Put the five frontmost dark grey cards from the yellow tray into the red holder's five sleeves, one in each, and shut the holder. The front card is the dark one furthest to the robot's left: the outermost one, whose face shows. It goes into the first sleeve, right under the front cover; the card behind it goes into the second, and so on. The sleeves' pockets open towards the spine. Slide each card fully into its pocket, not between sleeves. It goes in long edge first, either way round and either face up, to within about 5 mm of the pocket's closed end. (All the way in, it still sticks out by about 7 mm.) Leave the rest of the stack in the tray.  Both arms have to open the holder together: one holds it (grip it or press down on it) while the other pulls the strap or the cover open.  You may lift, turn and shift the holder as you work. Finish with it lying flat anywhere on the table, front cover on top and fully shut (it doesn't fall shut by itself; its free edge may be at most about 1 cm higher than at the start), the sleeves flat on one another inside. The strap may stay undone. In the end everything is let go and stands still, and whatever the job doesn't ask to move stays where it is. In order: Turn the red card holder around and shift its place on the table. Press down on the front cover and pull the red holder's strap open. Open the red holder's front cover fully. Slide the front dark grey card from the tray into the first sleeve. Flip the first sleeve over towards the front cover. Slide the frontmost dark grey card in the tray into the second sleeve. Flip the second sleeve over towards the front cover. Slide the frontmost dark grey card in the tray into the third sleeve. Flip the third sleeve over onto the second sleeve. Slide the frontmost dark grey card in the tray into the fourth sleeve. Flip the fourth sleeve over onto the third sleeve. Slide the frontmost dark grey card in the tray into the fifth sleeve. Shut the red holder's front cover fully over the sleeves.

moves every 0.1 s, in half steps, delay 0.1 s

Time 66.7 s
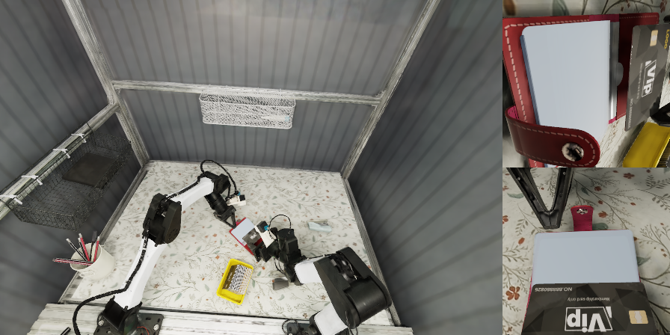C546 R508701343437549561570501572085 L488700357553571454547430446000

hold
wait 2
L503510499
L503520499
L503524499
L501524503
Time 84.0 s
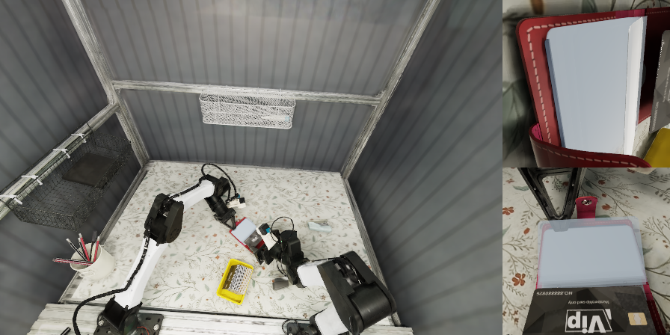C546 R510702341436549559568501573085 L487705357552572454548431446000

L511438483
L519442479498498493500
L519444484499498491500
L515446489499496491500
L514450491499496491500
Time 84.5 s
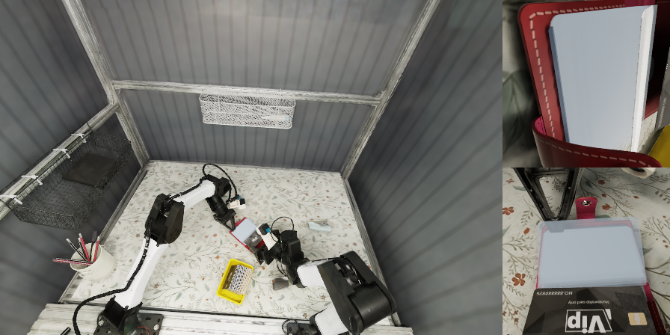C546 R510702341436549559568501573085 L487706356549574453550433445000

L512454492499496491500
L511458494499496491500
L511462494499498491500
R500500506505498504500 L509466495499498491500
R498500510508496507500 L508468497499498491500
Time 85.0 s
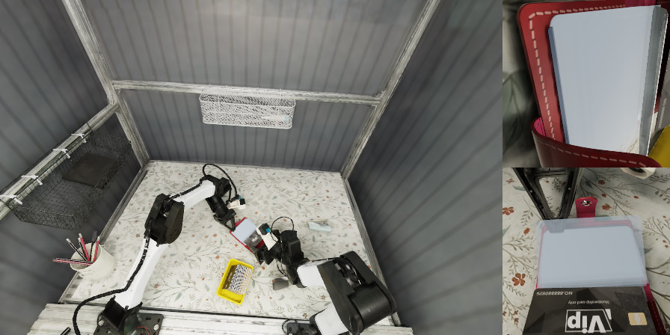C546 R510702341436549559568501573085 L487706356549574454550433445000

R497502512511494511500 L508474497499498491500
R494504509511492511500 L508478497499498491500
R489500506509492510500 L508484497499498491500
R486498503508492507500 L506488496499498491500
R486498503505494504500 L506492496498498493500
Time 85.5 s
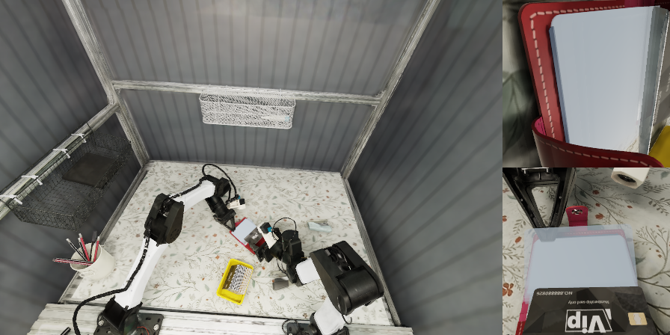C546 R510702344434544561568500573085 L487706356550573453549432446000

R483500504503496503500 L506496496
R488502504 L505500498
R488502504 L503504497
R488500502 L505504498
R490498503 L505504498
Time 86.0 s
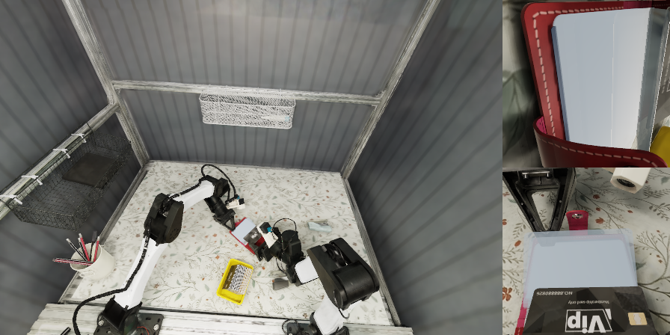C546 R510702345433542561568500574085 L487706356552571453549430448000

R491500501 L506504496
R491500501 L505504498
R491502501 L503504497
R494500500 L505504498
L505504498
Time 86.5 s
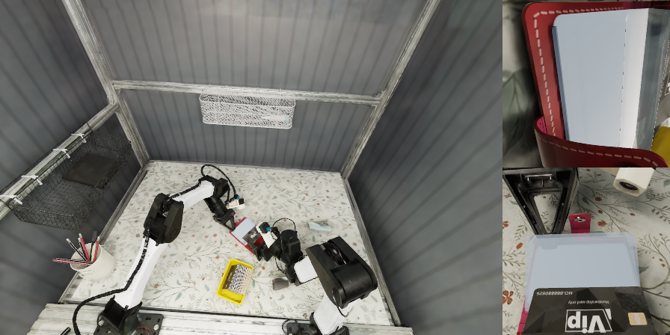C546 R509703345433542561567499574085 L487706356553571453548429448000

L503504497
L505504498
L503504497
L503504497
L503504497
L505504498
L502496501504496500500
L498490506504492500500
L494482509504486500500
L493474512504482501500
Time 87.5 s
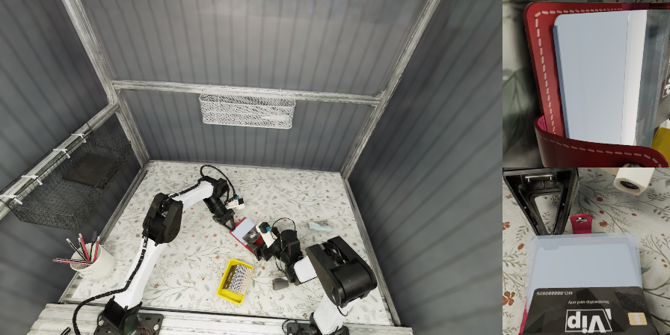C546 R508702345432541561567500574085 L487706356554570454548429449000

L491458512504486501500
L491442512504490501500
L499428504504494500500
L504412500505494498500
L511414494505494498500
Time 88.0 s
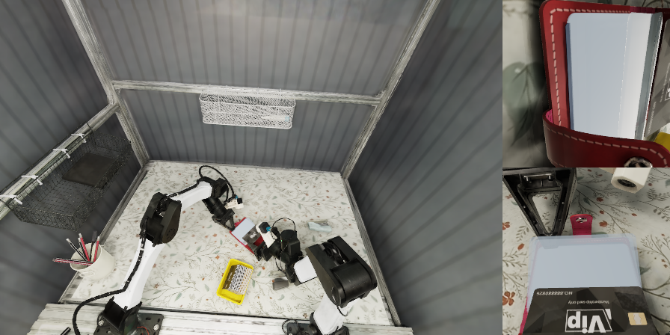C546 R508702345432541561567500574085 L486706356554572456553430451000

L519410490505494493500
L527410487504496491500
L527416485504496489500
L524422488503494488500
L516430493503494488500
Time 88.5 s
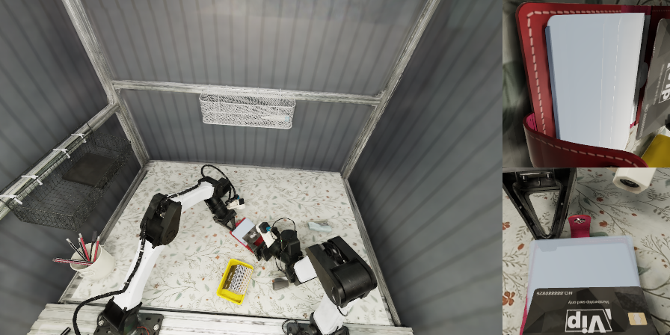C546 R508702345432541561567500574085 L488705355552574457555433451000

L513434499503494486500
L511436500503494486500
L511434500503496486500
L511434500503496486500
L511434500503496486500
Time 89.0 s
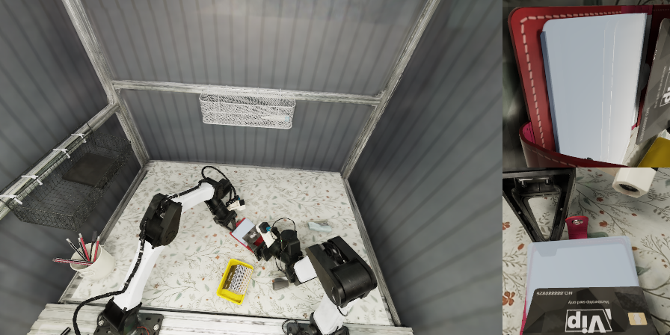C546 R508702345432541561567500574085 L488705354552574457556433451000

L511434500503496486500
L511434500503496486500
L511434500503496486500
L511436500503496488500
L511442500503496488500
L509460499499498491500
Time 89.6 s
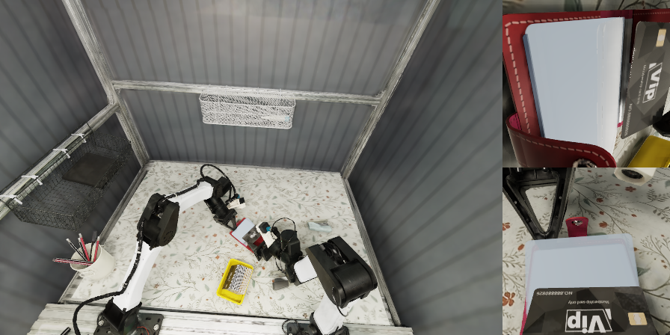C546 R508702345432541561567500574085 L489701355554573459554432450000

L503482497
L500500496
L501506498
L500506500
L501506503
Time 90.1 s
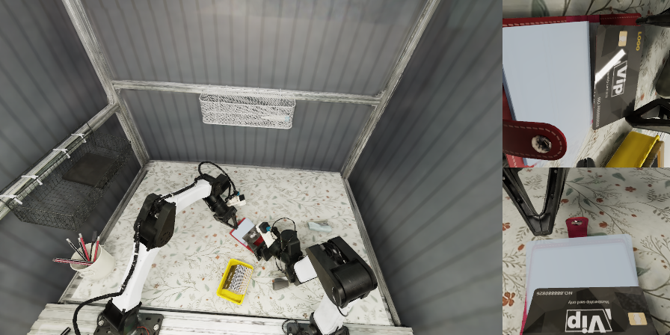C546 R508702345432541561567500574085 L490696354557571459552430451000

L501506503
L501506503
L499508502
L499510502
L500510500
L500510500
R501502498498496499500 L498516499499494502500
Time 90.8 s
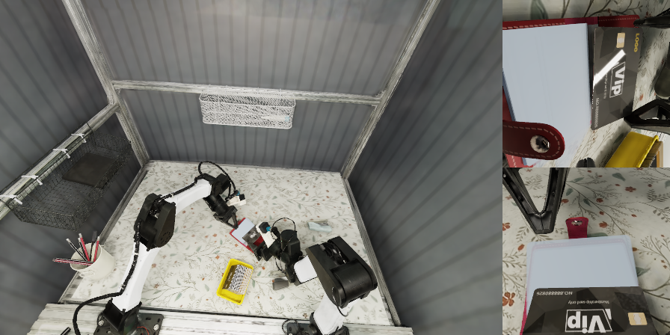C546 R508702345432541561567500574085 L490696354557571459552430451000

R504502495498492499500 L496522499500486500500
R505502493497488501500 L494526498500488500500
R507502492497486501500 L497512501504490500500
R507504494498490499500 L506492513510496495500
R502504494500492500500 L503492514511498494500
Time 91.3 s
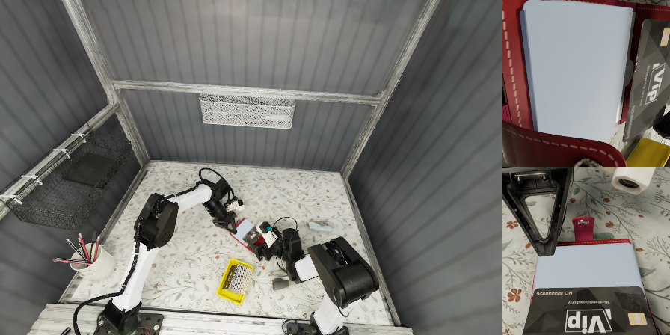C546 R508702345429541557563502578085 L489703352557571459556430457000

R500504496 L501488509509498495500
R503504497 L498492506508498497500
R504504500 L496494505505498498500
R504504500 L496496505
R503504499 L496498505
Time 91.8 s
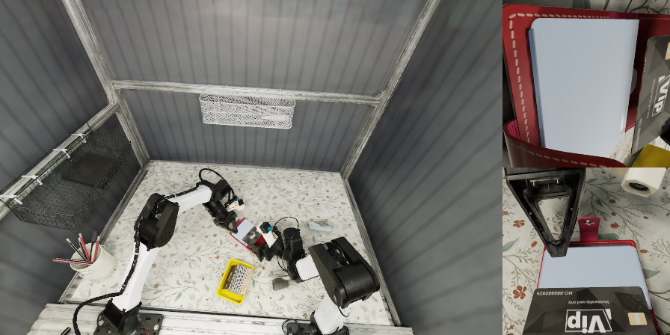C546 R508702344427541555561501579085 L489704353558571460556430456000

R503506499 L495502507
R503506499 L493504506
R501506498 L494504504
R501506498 L492504503
R501504498 L492504503
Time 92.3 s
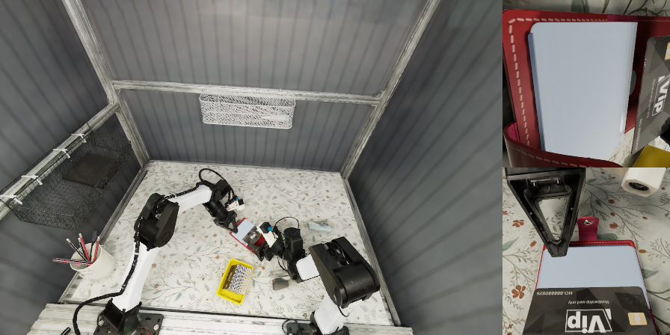C546 R509702344427541555561501579085 L490704353559571460555429455000

R501504498 L492504503
R501504498 L492504503
R501504498 L492504503
L492504503505500504500
L492504503505500504500
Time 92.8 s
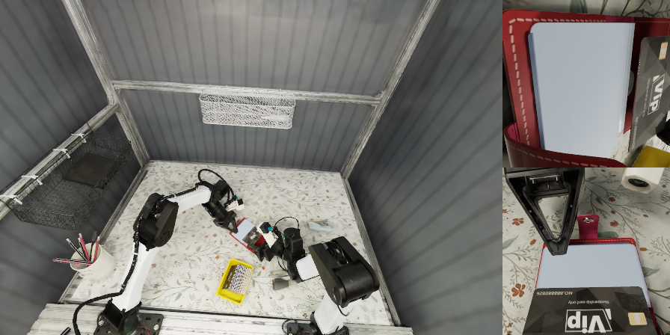C546 R509702344427541555561502579085 L490704353560569461554428456000

L492504503504500506500
L492504503504500506500
L494504504
L495502502
L495502502
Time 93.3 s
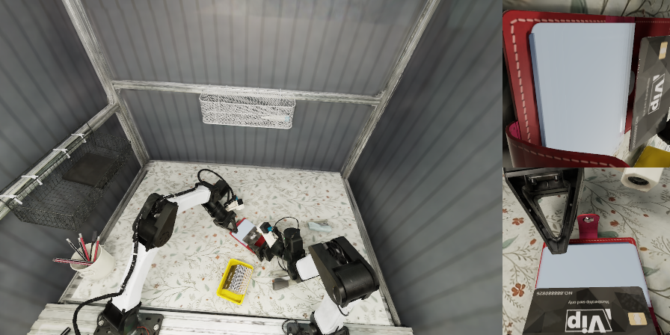C546 R509702344427541555561502579085 L490704354560570462554429455000

L497502501
hold
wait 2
R500502500 L498504499
R501502503 L498506499500498500500
R501504503 L497508501
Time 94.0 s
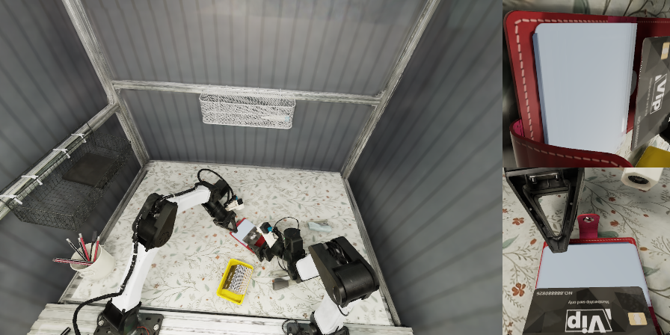C546 R509702344427541555561501579085 L489704354560571462555430454000

R501504503 L498512499
R500504504 L498512499
R500502504 L497514501
R500500504 L497514501
R500498504 L497514501
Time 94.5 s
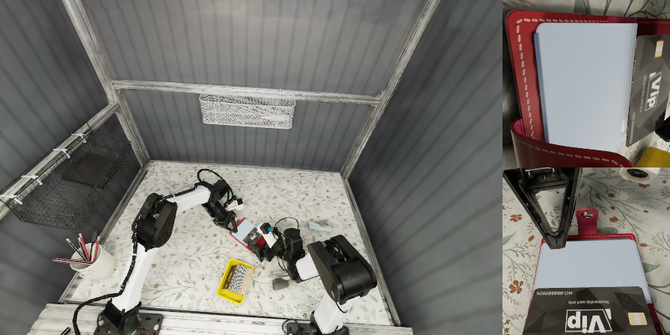C546 R509703344427542555561502579085 L489704354560571463555430455000

R500496504 L498514499
R499498504 L498514499
R499498504 L498514499
R497498503 L498514499
R497496503 L498514499
R499496504 L498514499
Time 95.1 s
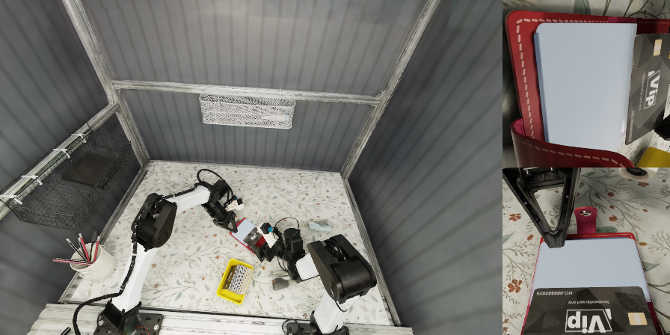C546 R509704344427542555561502579085 L489704354560571463555430454000

R499496504 L498514499
R499496504 L498514499
R499496504 L498514499
L498514499
L498514499
L498514499
L498514499
R500502500 L498514499
R501504498 L498514499
R501506498501498498500 L498514499
R501508498 L497514501
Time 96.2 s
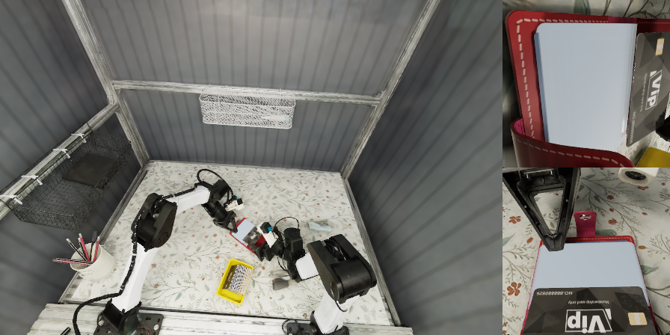C546 R509703345427541555561502579085 L489704354560571463555430454000

R503510499 L498514499
R503508499 L498514499
R502504501 L498514499
L498514499
L498514499
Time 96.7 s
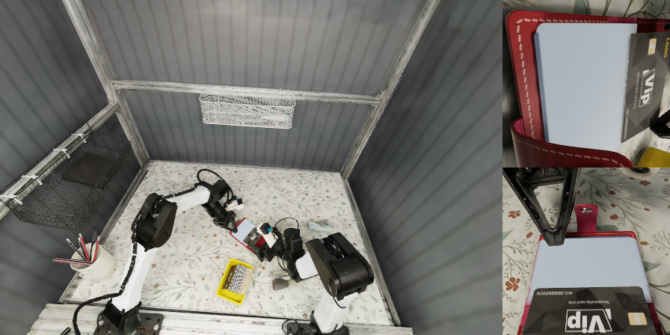C546 R509705345427542554560501580085 L489704354560571463555430454000

L498514499
L498514499
L498514499
L498514499
L498514499
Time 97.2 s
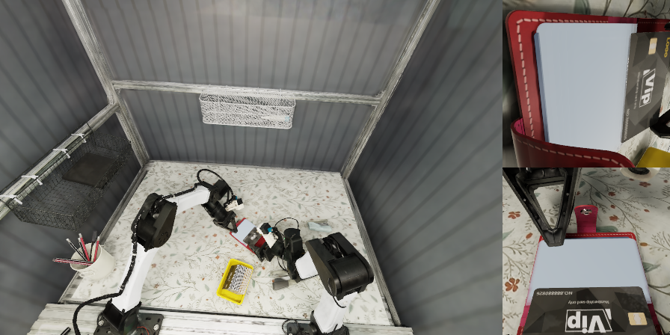C546 R509705345427541554560501580085 L489704354560571463555430455000

L498514499
L498514499
L498514499
L498514499
L498514499
R501502498 L498514499
R501504498 L498514499
R501504498 L498514499
R501504498 L498514499
L498514499
L498514499
L498514499
R501504496 L498514499
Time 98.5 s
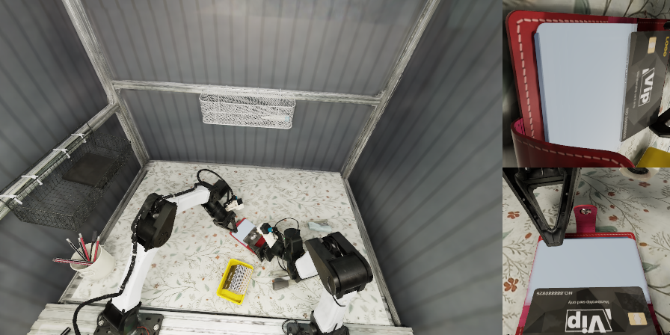C546 R509705345427541555560501580085 L489704354560571463555430455000

R501504496 L498514499
R501502496 L498514499
L498514499
L498514499
L498514499
L498514499
L498514499
L498514499
L498514499
R500496500 L498514499
R500494500 L498514499
R500492500 L498514499
R500490500 L498514499
R499488502 L498514499
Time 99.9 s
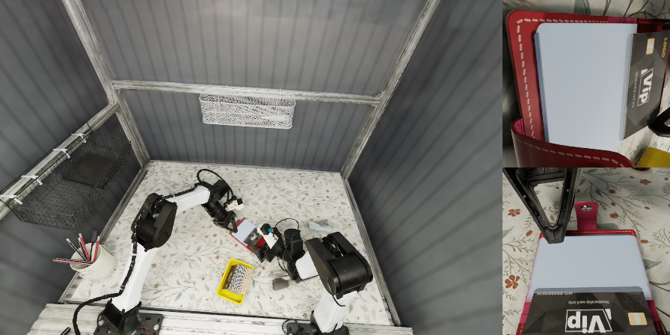C546 R509705344427541554560501580085 L489704354560571463555430455000

R499488502 L498514499
R499492502 L498514499
R499494504 L498514499
R497494503 L497514501
R496494505 L498514499
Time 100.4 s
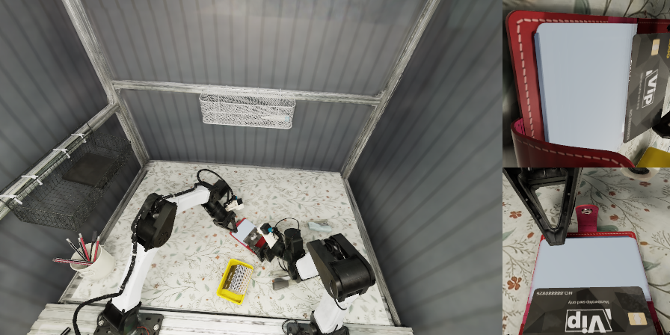C546 R509704344427542554560501580085 L489704354560571463555430455000

R495494507 L498514499
R495494507 L498514499
R494494509 L498514499
R494494510 L498514499
R496494511 L498514499
R496494511 L498514499
R496494511 L498514499
R496494511 L498514499
R496494511 L498514499
R496496509 L498514499
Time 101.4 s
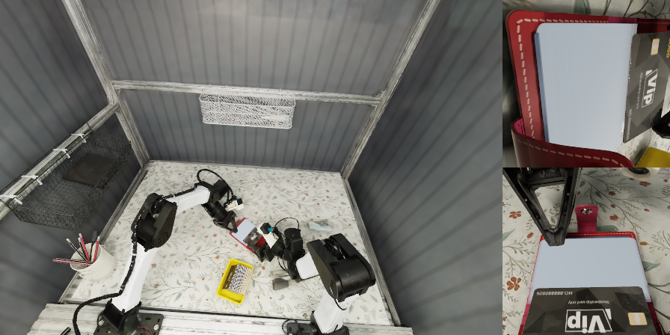C546 R509704345427541554560501580085 L489704354560571463555430455000

L498514499
L498514499
R500504500 L498514499
R500504500 L498514499
L498514499
L498514499
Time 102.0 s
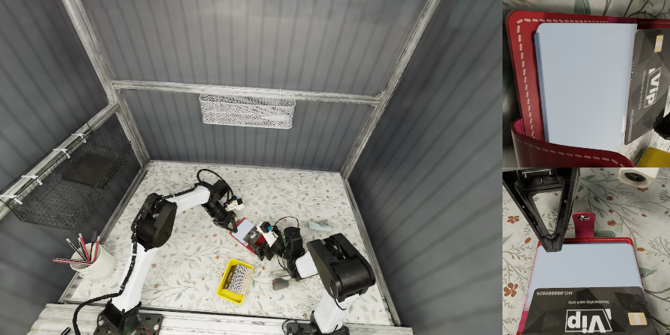C546 R509703346427541555560500580085 L489704354560571463555430455000

L498514499
R501504498 L498514499
R499506497 L498514499
R499508497 L498514499
R499506497 L498514499
R498502499 L498514499
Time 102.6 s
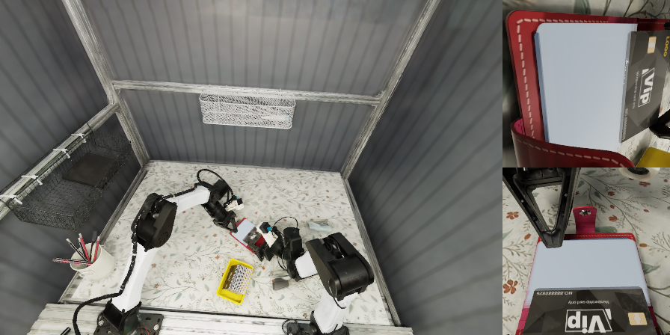C546 R509705345427542554560501580085 L489704354560571463555430455000

R498504499 L498514499
R499504497 L498514499
R501504498 L498514499
R501504496 L498514499
R501504496 L498514499
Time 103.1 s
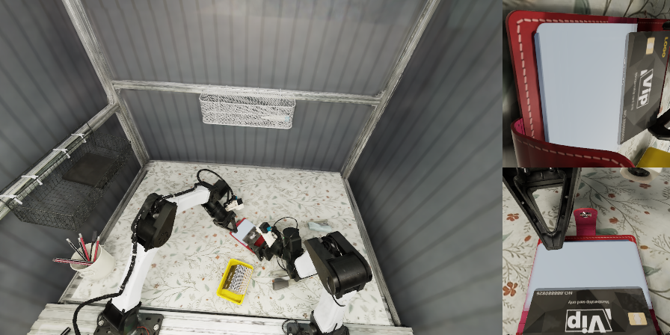C546 R508705346427541555560501580085 L489704354560571463555430455000

R501504496 L498514499
R501504496 L498514499
R503504497 L498514499
R503502497 L498514499
R503502497 L498514499
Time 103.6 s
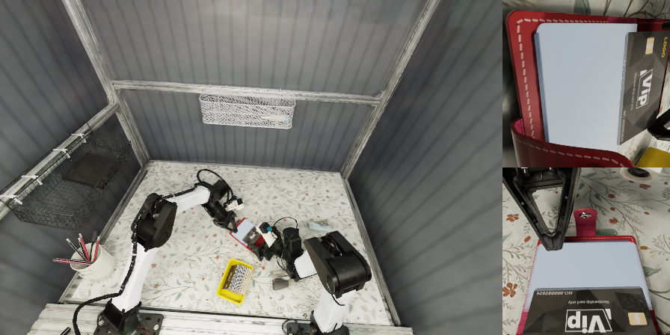C546 R508705346427541555560501580085 L489704354560571463555430455000

R501504496 L498514499
R501504496 L498514499
R501502496 L498514499
L498514499
L498514499
R501502498 L498514499
L498514499
L498514499
L498514499
L498514499
R500502500 L498514499
R497502501 L498514499
R495502502 L498514499
R491502505 L498514499
R491502507 L498514499
R488502508 L498514499
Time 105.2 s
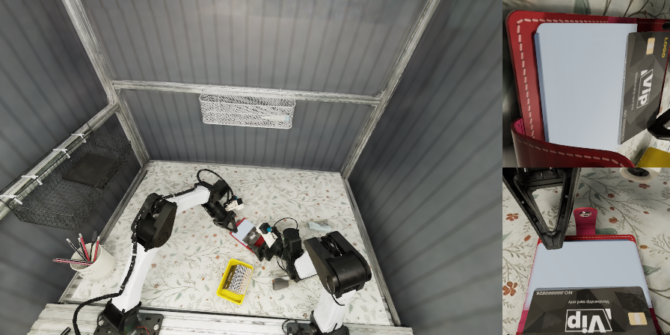C546 R508705345427541555561500580085 L489704354560571463555430455000

R487502510 L498514499
R487502512 L498514499
R486502514 L498514499
R489502513 L498514499
R490502513 L498514499
